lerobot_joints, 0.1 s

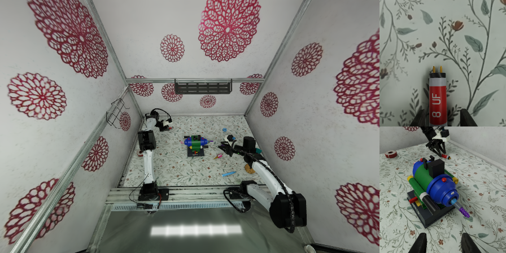R joints 2 56 32 -11 -49 -25, 268 -168 191, 53 77 -36, 82 -57 0, 35. L joints 6 151 133 -57 34 78, 567 269 30, 29 -53 -80, -95 -27 -16, 36. Camera -137 65 878, 65 -1 -76, -2 -100 0
{"right_j1.pos": 1.7, "right_j2.pos": 55.8, "right_j3.pos": 32.1, "right_j4.pos": -10.6, "right_j5.pos": -48.9, "right_j6.pos": -25.2, "right_grip.pos": 37, "left_j1.pos": 6.2, "left_j2.pos": 151.0, "left_j3.pos": 133.5, "left_j4.pos": -56.7, "left_j5.pos": 33.8, "left_j6.pos": 77.5, "left_grip.pos": 38}

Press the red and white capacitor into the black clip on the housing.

{"right_j1.pos": 1.7, "right_j2.pos": 55.8, "right_j3.pos": 32.1, "right_j4.pos": -10.6, "right_j5.pos": -48.9, "right_j6.pos": -25.2, "right_grip.pos": 38, "left_j1.pos": 5.7, "left_j2.pos": 151.7, "left_j3.pos": 133.0, "left_j4.pos": -54.1, "left_j5.pos": 31.9, "left_j6.pos": 75.9, "left_grip.pos": 38}
